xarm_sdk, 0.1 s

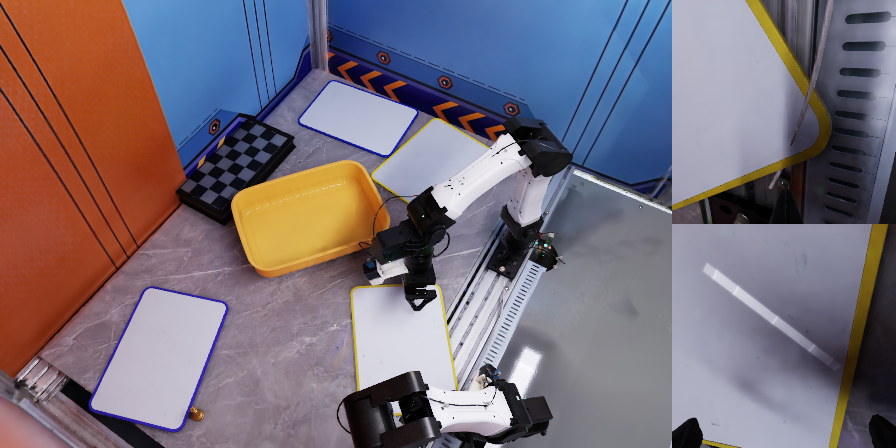R 146 -42 36, -10 16 -98, 58 -79 -19, 92. L -44 171 28, 39 -13 -91, -92 -3 -39, 0. Camera -39 547 1175, 31 -47 -83, -84 -54 -1
right.set_servo_cartesian([146.0, -41.7, 35.9, -169.1, -0.5, 36.2])
right.set_gripper_position(850)
left.set_servo_cartesian([-43.6, 170.8, 28.0, -156.7, -7.7, -91.6])
left.set_gripper_position(0)

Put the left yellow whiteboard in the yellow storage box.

right.set_servo_cartesian([144.5, -43.6, 16.9, -169.6, 0.6, 35.7])
left.set_servo_cartesian([-41.6, 171.0, 11.9, -157.0, -8.0, -91.2])
